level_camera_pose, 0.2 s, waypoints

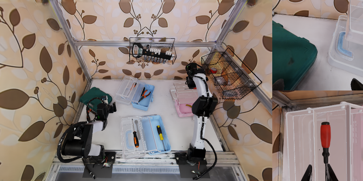R 475 723 651, 38 88 29, 6 29 -95, 16. L -227 786 506, 2 41 91, 100 -9 2, 93. Camera 882, 0 77 64, 100 0 0
R619681413538588529506529405016 L443697377502541591600491502093

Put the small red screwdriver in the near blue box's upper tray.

R621686412538589524508523403017
